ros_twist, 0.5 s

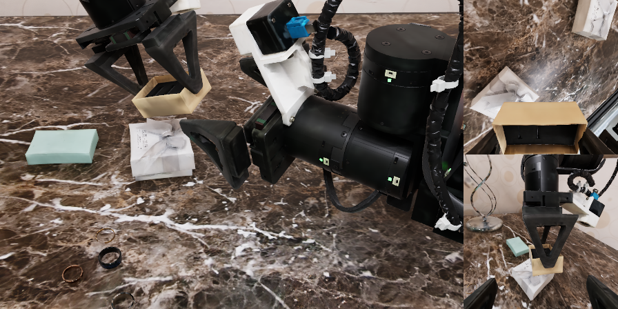R 243 17 140, 61 79 -7, 78 -59 20, 94. L 302 82 119, -9 -43 -90, -46 -78 42, 76. Camera -146 9 397, 76 0 -65, 0 -100 -1

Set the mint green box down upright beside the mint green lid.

right_twist: {linear: {x: 0.067, y: -0.132, z: -0.040}, angular: {x: 0.01, y: 0.35, z: -0.32}}
right_gripper: {position: 0.095}
left_twist: {linear: {x: 0.117, y: 0.078, z: -0.051}, angular: {x: 0.45, y: 0.20, z: 1.08}}
left_gripper: {position: 0.073}
